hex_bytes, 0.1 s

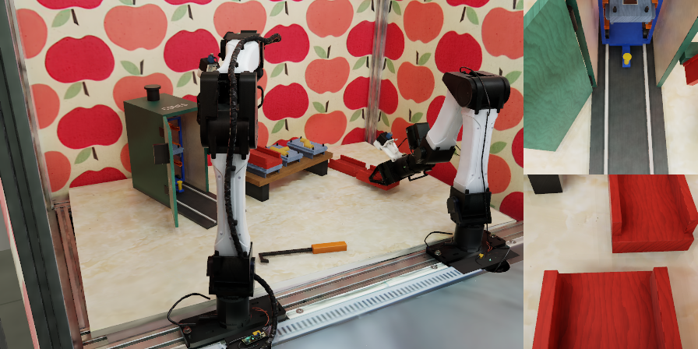R 360 593 1367, -52 56 64, 76 -2 64, 64. L -116 337 1136, -50 71 49, 71 1 71, 79. Camera 632, 0 40 92, 100 0 0

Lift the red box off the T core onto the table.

7E47FF80C80F7F180870180080080080080080027D
